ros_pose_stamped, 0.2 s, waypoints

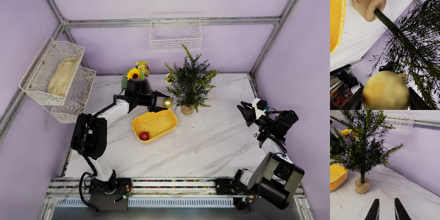R 317 -321 234, 76 65 -4, 64 -75 18, 19. L 368 30 190, 8 -95 -32, 69 -18 70, 56. Camera -128 16 908, 53 2 -85, 0 -100 -3
right_pose: {position: {x: 0.3166, y: -0.3214, z: 0.2337}, orientation: {x: -0.652, y: -0.309, z: -0.669, w: 0.178}}
right_gripper: {position: 0.0192}
left_pose: {position: {x: 0.3681, y: 0.0298, z: 0.1898}, orientation: {x: 0.744, y: 0.323, z: -0.189, w: 0.553}}
left_gripper: {position: 0.0564}

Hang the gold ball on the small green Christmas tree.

right_pose: {position: {x: 0.3167, y: -0.3213, z: 0.2339}, orientation: {x: -0.652, y: -0.309, z: -0.669, w: 0.178}}
right_gripper: {position: 0.0197}
left_pose: {position: {x: 0.3725, y: 0.0229, z: 0.1802}, orientation: {x: 0.734, y: 0.290, z: -0.176, w: 0.589}}
left_gripper: {position: 0.0520}
